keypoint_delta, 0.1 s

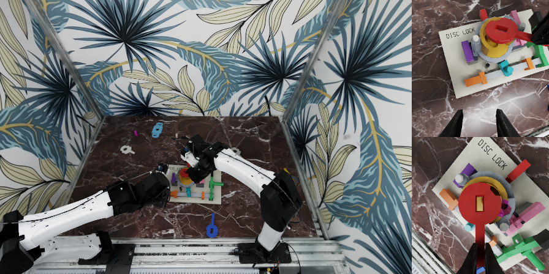R -39 759 376, -34 94 8, 71 20 68, 11. L -158 749 307, 24 85 47, 94 -8 -33, 38. Camera 890, 1 79 62, 100 -1 0

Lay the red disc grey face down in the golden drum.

R500498497506502509490498495 L500500500504500499495500502
